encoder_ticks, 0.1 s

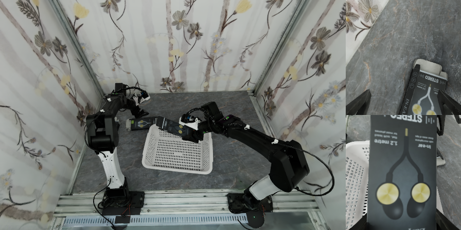R joints 34 89 67 -28 -33 -36, 281 1 179, 14 75 -65, 99 -15 4, 69. L joints 6 116 93 -39 39 62, 489 250 126, 41 -58 -71, -88 -44 -15, 94. Camera -155 44 883, 61 3 -79, 2 -100 -2
2437,3061,2812,1727,1676,1638,69,2122,3373,3107,1606,2493,2748,94

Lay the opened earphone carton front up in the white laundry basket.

2455,3112,2869,1619,1736,1589,59,2093,3439,3195,1441,2354,2852,95
